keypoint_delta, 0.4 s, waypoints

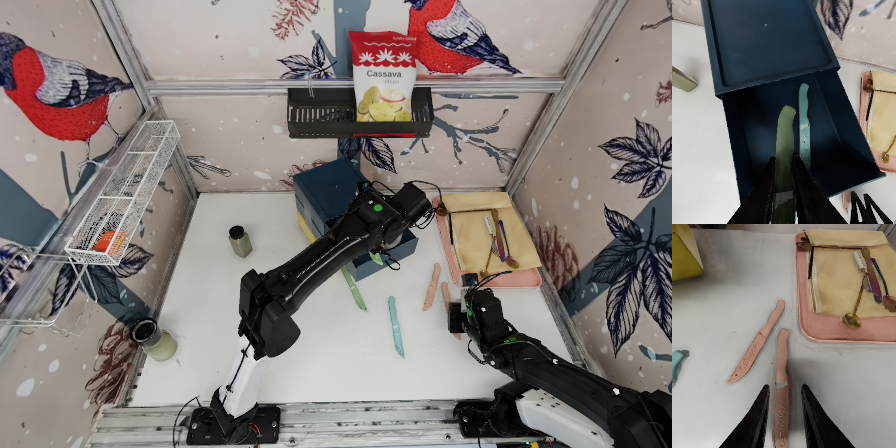R 331 826 401, -1 66 75, 100 -2 3, 34. L 80 632 491, -9 80 60, 97 -6 22, 17. Camera 883, 0 77 64, 100 -1 0

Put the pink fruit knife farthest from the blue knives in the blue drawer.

R506511499491500498500501500 L514495497479496503513494510
